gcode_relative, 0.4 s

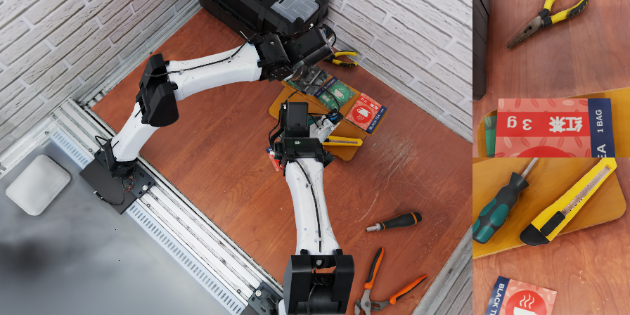R 370 -72 145, 53 -8 -84, -15 -99 1, 89. L 518 68 183, 62 -1 -78, -3 -100 -1, 88. Camera 32 -116 957, 22 20 -96, 66 -75 0

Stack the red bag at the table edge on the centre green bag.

T1 G91 G1 X-19.1 Y28.3 Z-46.0 A-0.7 B-2.1 C-5.4 S88.8
T2 G91 G1 X-1.6 Y2.0 Z25.9 A0.0 B0.0 C0.0 S88.8
